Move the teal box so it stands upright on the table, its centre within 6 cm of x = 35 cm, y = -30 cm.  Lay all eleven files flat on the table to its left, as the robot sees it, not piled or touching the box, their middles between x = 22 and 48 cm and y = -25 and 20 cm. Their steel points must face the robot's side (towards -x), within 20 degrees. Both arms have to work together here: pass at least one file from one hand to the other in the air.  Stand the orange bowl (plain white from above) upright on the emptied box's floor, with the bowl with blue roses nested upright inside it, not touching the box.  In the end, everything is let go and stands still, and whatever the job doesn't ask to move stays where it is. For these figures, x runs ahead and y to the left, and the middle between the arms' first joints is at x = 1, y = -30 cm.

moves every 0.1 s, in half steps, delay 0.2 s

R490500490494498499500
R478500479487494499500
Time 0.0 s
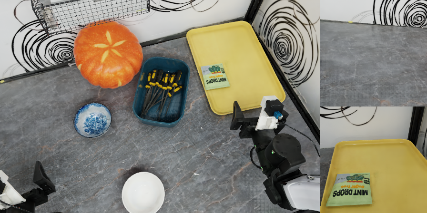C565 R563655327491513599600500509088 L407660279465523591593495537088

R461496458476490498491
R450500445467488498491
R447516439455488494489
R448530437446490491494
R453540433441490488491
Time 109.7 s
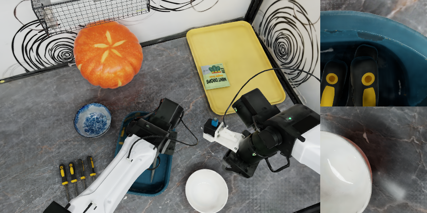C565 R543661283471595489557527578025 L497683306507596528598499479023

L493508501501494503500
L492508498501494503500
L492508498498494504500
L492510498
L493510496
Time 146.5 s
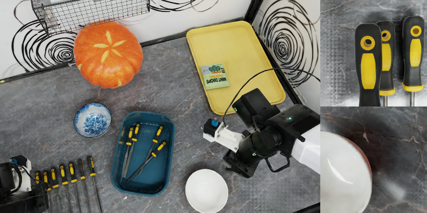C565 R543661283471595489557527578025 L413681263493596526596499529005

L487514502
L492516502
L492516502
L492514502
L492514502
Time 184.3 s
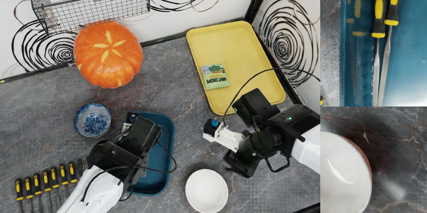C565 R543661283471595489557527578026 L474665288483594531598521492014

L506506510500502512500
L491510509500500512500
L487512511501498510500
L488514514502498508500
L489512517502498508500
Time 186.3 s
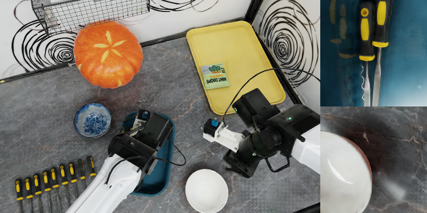C565 R543661283471595489557527578026 L476672293477592532595528489013

hold
L495512504500500500495
L491526511500500500495
L487536516
L489544517
L492540514
L499526513
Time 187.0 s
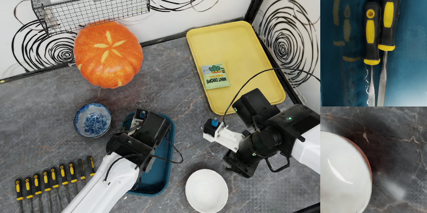C565 R543661283471595489557527578026 L474674294476592531595528490008

L502520513502504496500
L502520513502504496500
L500524509
L500528509
L501528507
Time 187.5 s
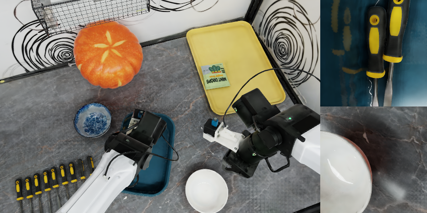C565 R543661283471595489557527578026 L473678296476592531595529489008

L503522506
L505518503
L506512501
L506512501
L506512501
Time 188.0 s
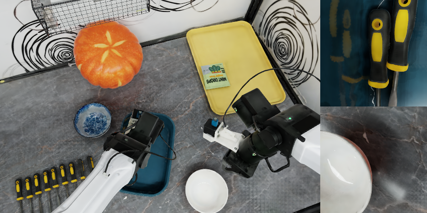C565 R543661283471595489557527578026 L472680297476592531595529489008

L507512499
L507510499
L505506498
L504504500
hold
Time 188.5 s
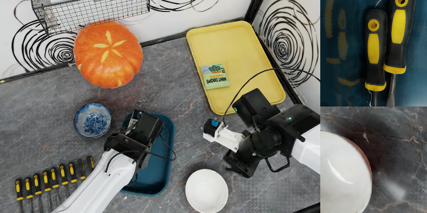C565 R543661283471595489557527578026 L472682298476592531595528489008

hold
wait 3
L497508501
L495516504
L495516504
L494516506
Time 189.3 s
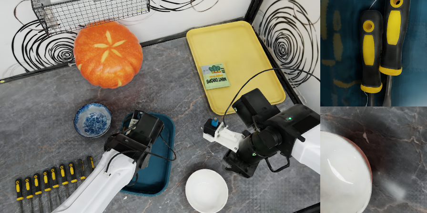C565 R543661283471595489557527578026 L472682298477592531595527488008

L494514506
L495512509
L495514509
L495514509
L495514509
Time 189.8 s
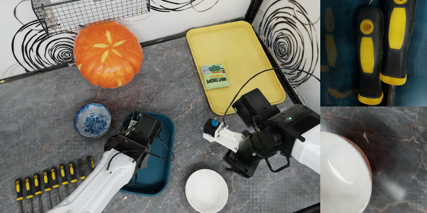C565 R543661283471595489557527578026 L471686298477592531595528488008

L496512507
L495512504
L495512502
L496512500
L496512498
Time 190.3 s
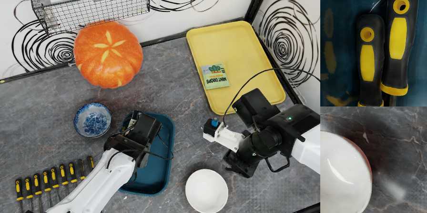C565 R543661283471595489557527578026 L471687299478592532595527488008

L495510497
L495510497
L495510497
L496510495
L496510495
L496510495
L496510495
L496510495
L496510495497500501492
L496508495497500501492
L498502492496500503495
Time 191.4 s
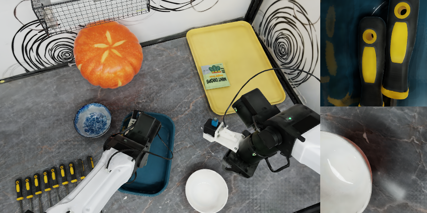C565 R543661283471595489557527578026 L471687300478592533596527488006

L498496487
L502478483
L505462478
L513438477497500494496
L518414476495500484496
L524384477494502469496
L531356485499500456496
L532346500505500453496
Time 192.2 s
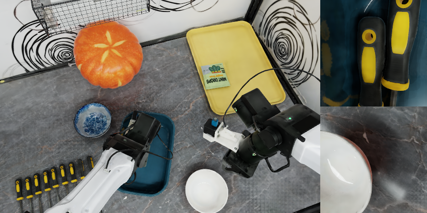C565 R543661283471595489557527578026 L472686297480594528596525487005

L532352504508500456496
L530386500507502470496
L525416496506502481496
L520434493507502488496
L517434498510500490496
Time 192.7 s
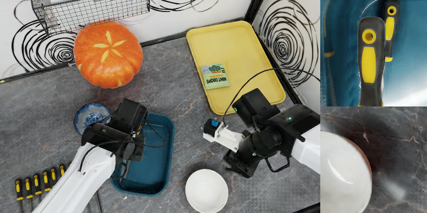C565 R543661283471595489557527578026 L474672297499597525599504488005

L514432503514500492496
L513432505514500492496
L512436507513500493496
L512448507512500495496
L507472504506500497496
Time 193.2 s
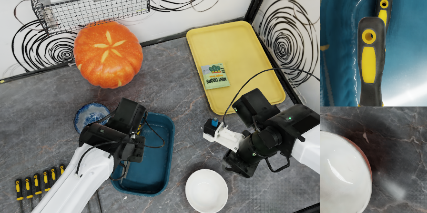C565 R543661283471595489557527578026 L475669296502597525599501487005

L503494499
L501508498
L501508498
L502508501
L502508501
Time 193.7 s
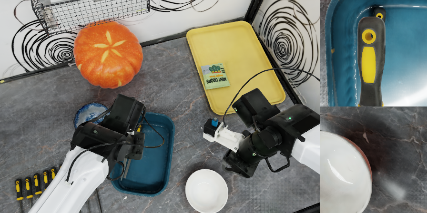C565 R543661283471595489557527578026 L476663297504596529599500488005

L500508500
L500508500
L500506500
L500506500
L500506500
L478506490500494500496
L454506479500488500496
L433504468502484501496
L417486468507480499496
L413470475513478498496
L417470477514476499496
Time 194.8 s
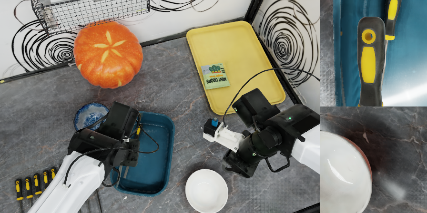C565 R543661283471595489557527578026 L470667291501597524600501492005

L418480475512478500496
L417490472509478500496
L415496471508482502496
L415498471510486503496
L417500472510488503496
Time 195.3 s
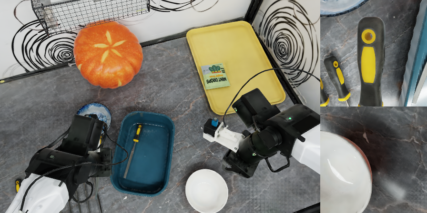C565 R543661283471595489557527578026 L454666285499596527600500506005

L417502472510492503496
L419504473510494503496
L421506473509496500496
L424506472509498500496
L426506473509498500496
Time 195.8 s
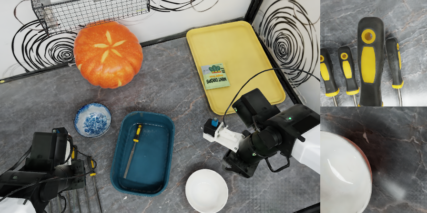C565 R543661283471595489557527578026 L438669277495596527599500517005

L427508471508498502496
L427508471508498502496
L427508471508498502496
L424508472510500503496
L426508473510500503496
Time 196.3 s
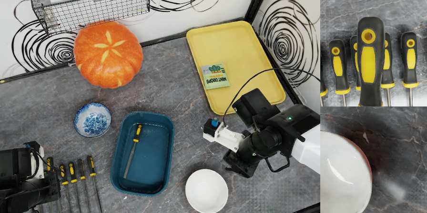C565 R543661283471595489557527578026 L422672270493596527597500525005

L427510471510500503496
L427510471508500502496
L427510471508500502496
L428510474507500504496
L432512474507502504496
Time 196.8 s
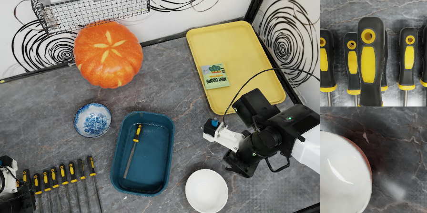C565 R543661283471595489557527578026 L406676262491596528595499532005

L455512482505504503496
L468524484504506502496
L477532487502506501496
L477536487
L480530491
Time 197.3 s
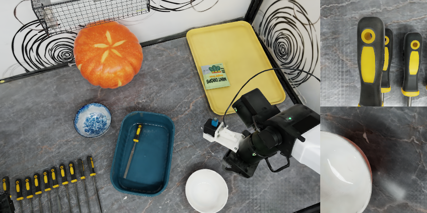C565 R543661283471595489557527578026 L395678258489595530594500535005

L488524498
L494522499504504500496
L498524499
L496526498
L498526499
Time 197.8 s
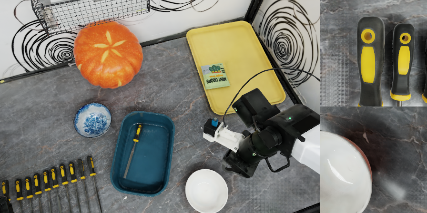C565 R543661283471595489557527578026 L392682256489595530594500534005

L496524498
L496520498
L496512498
L498508499
L499506497
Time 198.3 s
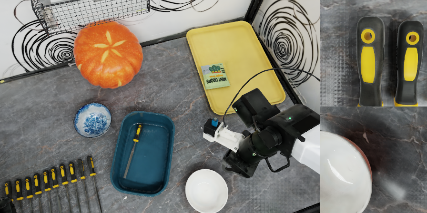C565 R543661283471595489557527578026 L392686256489595530594499534005

L500508496
L501508494
L500506496
hold
hold
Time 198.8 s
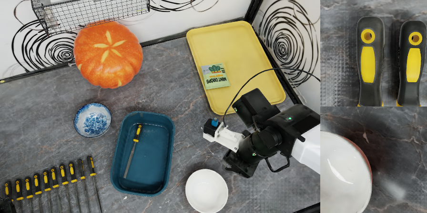C565 R543661283471595489557527578026 L392687256489594531594499534005

hold
hold
hold
hold
L501500498499500502516
L501498498499500502516
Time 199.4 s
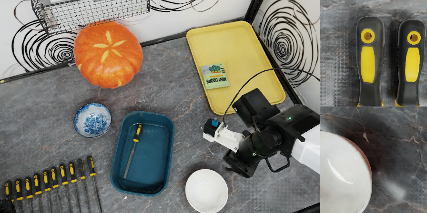C565 R543661283471595489557527578026 L392687256490594532594499533005

L503468499499500502512
L504436505
L526424514499502502500
L546416528502504505500
L570436530499506506500
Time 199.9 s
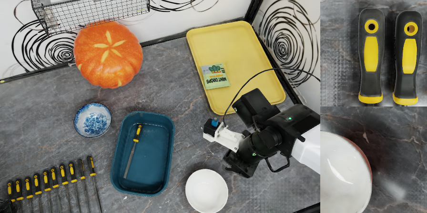C565 R543661283471595489557527578026 L393685256490595531595499533019

L579456523495504504500
L573462522495500504500
L567462523497498505500
L566456530501498507500
L567452532502498508500
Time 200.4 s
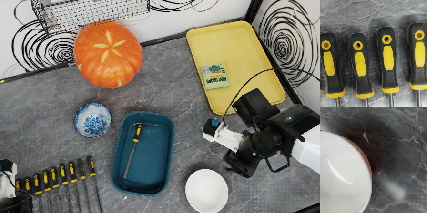C565 R543661283471595489557527578026 L407678262492595531597501522019

L564452533502496508500
L565452531502496508500
L563454530502496508500
L564458529500496509500
L564462529500496509500
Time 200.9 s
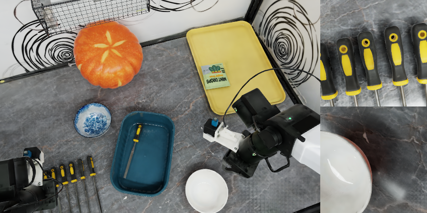C565 R543661283471595489557527578026 L423674269491594532599505515019

L565466527498496508500
L564468524497496510500
L564468524497496510500
L563468526497498510500
L563468523497498510500
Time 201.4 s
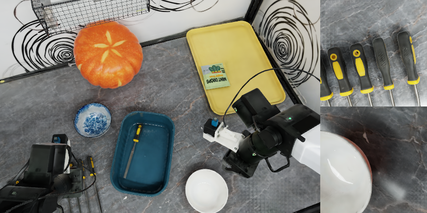C565 R543661283471595489557527578026 L438669276489594533599509509019

L563470523499500511500
L564472524499500511500
L564478524498504512500
L566482525497508514500
L564484524498510517500
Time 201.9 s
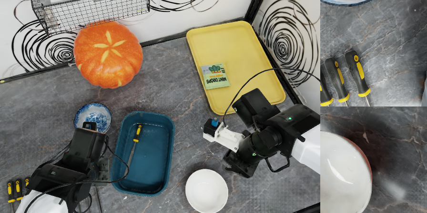C565 R543661283471595489557527578026 L454666283488594533599512501019

L565484522498512517500
L564484524498512517500
L563484523497512519500
L538484514498508515500
L531490510498508515500
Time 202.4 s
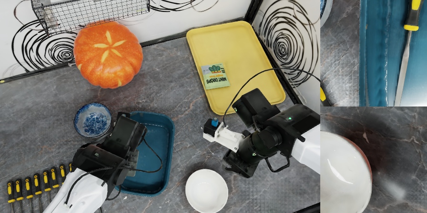C565 R543661283471595489557527578026 L469666290486593533598518489019

L525492509498508517500
L527494517498510515500
L521492512499508513500
L510498503500504512500
L498500504501500510500
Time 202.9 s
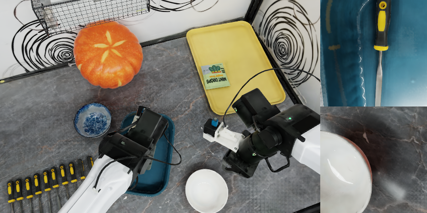C565 R543661283471595489557527578026 L478668294484593533596523482019

L496502507502500508500
L497504510502500508500
L500504509503500506500
L497506510502498505500
L497506510502498505500
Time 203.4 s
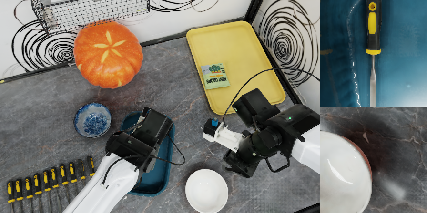C565 R543661283471595489557527578026 L479670295483593533595525479019

L496502507502498505500
L494496506503498506500
L494490506504498505500
L494488503504496505500
L492490502502496505500
